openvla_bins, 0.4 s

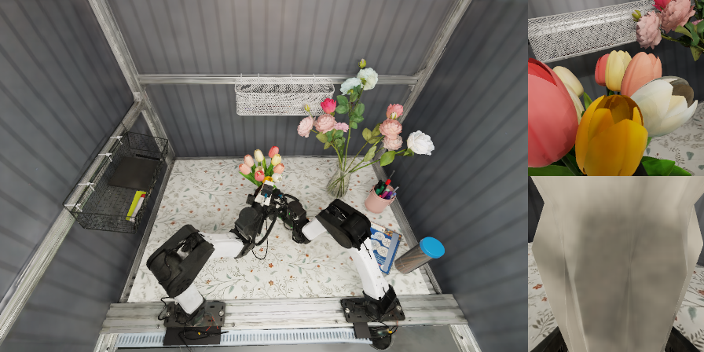R 3 101 965, -70 -49 52, 71 -54 45, 72. L 11 29 801, 27 -84 48, 95 32 4, 17. Camera 887, 0 -64 -77

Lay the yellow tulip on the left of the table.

128 129 128 128 129 129 186 128 128 128 128 128 129 33
